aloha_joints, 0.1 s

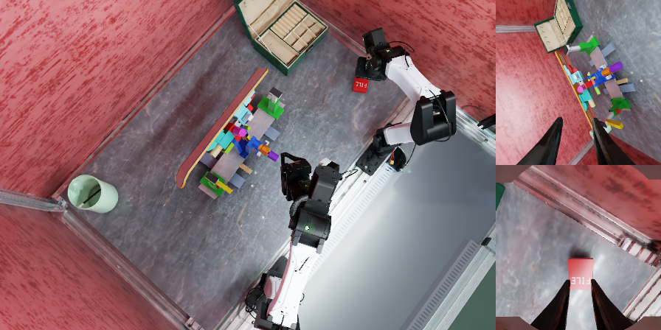R joints -33 77 49 -47 7 25, 210 -466 77, 13 -25 -96, -86 -51 1, 27. L joints -68 76 90 -59 -32 72, 207 28 337, 72 -36 -59, -45 41 -80, 39. Camera 149 255 1323, 13 -16 -98, -77 -64 0
[-1.180, 1.323, 1.574, -1.024, -0.565, 1.249, 0.43, -0.567, 1.348, 0.849, -0.822, 0.124, 0.443, 0.30]

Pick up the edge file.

[-1.172, 1.428, 1.716, -1.120, -0.509, 1.470, 0.44, -0.577, 1.331, 0.833, -0.836, 0.122, 0.460, 0.30]
